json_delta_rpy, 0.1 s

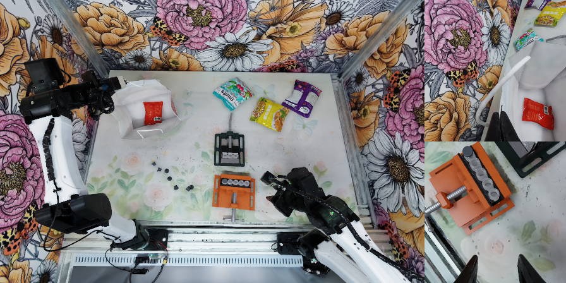R 167 -163 133, 27 37 -89, 82 -58 0, 41. L 440 329 352, 65 -62 -45, -72 -31 -61, 3. Camera 58 51 912, 35 0 -94, 4 -100 1

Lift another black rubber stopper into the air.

{"right": {"grip": 0.45}, "left": {"position": {"x": 1.6, "y": 1.7, "z": -1.8}, "rotation": {"roll": 0.0, "pitch": 0.0, "yaw": 0.2}, "grip": 0.00}}
